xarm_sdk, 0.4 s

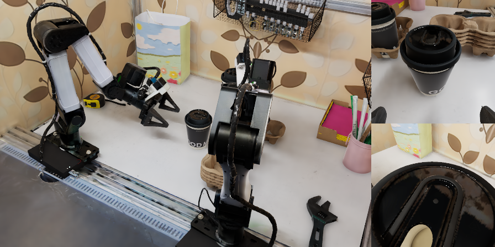R 323 -111 224, 60 69 -39, 75 -66 -2, 76. L 247 84 96, 26 -90 -35, -96 -28 1, 92. Camera -533 -560 763, 66 49 -57, 60 -80 0
right.set_servo_cartesian([322.6, -111.2, 223.5, -177.2, -66.8, 46.0])
right.set_gripper_position(704)
left.set_servo_cartesian([246.9, 83.9, 95.8, 178.1, -69.5, -71.9])
left.set_gripper_position(847)

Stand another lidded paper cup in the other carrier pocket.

right.set_servo_cartesian([369.1, -134.9, 237.0, -179.3, -69.2, 51.5])
right.set_gripper_position(696)
left.set_servo_cartesian([246.8, 83.9, 95.8, 178.4, -69.4, -72.2])
left.set_gripper_position(850)
